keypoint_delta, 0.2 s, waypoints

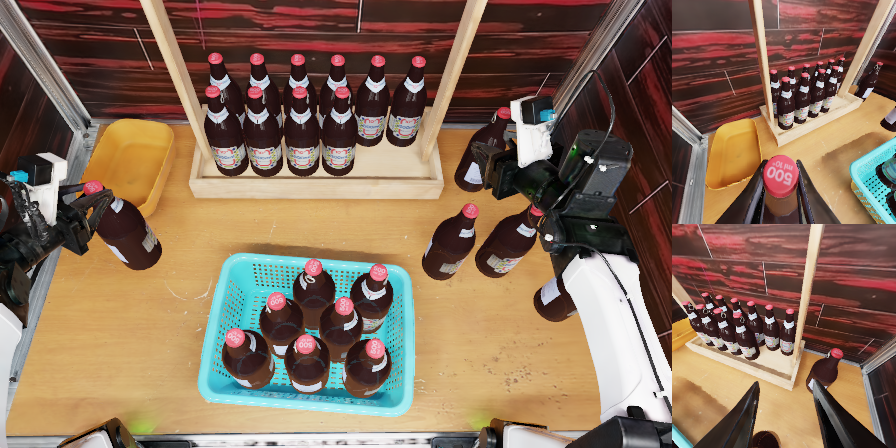R 269 547 450, -34 32 88, 93 -2 37, 56. L -349 589 371, 44 28 85, 89 0 -45, 29. Camera 867, 3 88 48, 100 -3 0

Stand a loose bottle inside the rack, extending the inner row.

R530519475487517482492520493 L500527493498498498551499475
